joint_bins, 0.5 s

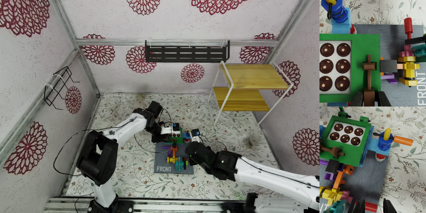R joints 59 75 50 -33 28 37, 233 -73 151, 66 15 -73, 23 -97 1, 25. L joints -28 104 77 -49 31 59, 301 51 125, -4 -56 -83, -100 4 2, 16. Camera -74 76 833, 65 2 -76, 2 -100 -1

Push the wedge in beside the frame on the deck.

128 128 128 128 128 128 67 128 128 128 128 128 128 42
